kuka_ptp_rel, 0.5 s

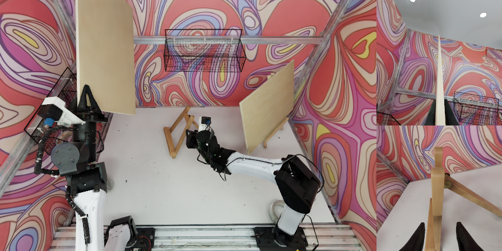R joints 50 104 66 17 24 35, 393 49 196, 87 39 -30, 24 -87 -43, 42. L joints 14 48 57 26 11 -20, 267 343 551, 81 2 58, -11 -98 18, 8. Camera -130 62 879, 64 0 -77, -1 -100 -1

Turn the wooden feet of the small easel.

R: PTP_REL {A1 -0.01, A2 0.06, A3 -0.04, A4 -0.11, A5 0.13, A6 0.03}
R: GRIP(42.1)
L: PTP_REL {A1 7.60, A2 4.95, A3 4.33, A4 6.26, A5 6.24, A6 -6.74}
L: GRIP(0.0)
